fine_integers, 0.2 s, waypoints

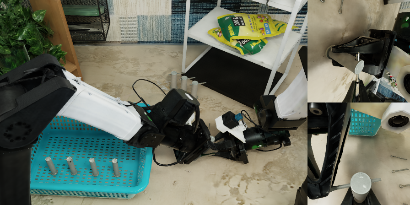R 249 -132 22, -4 94 -34, 100 4 1, 19. L 213 -129 68, 18 -75 -64, 14 -63 77, 7. Camera -244 0 713, 69 2 -72, 2 -100 -2
24856,-13195,2156,-14193,-14924,-10030,1918,21286,-12896,6804,22563,2594,1286,702

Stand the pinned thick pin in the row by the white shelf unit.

24761,-13295,1952,-14315,-14997,-9935,0,22066,-12614,6714,22722,2331,1225,0
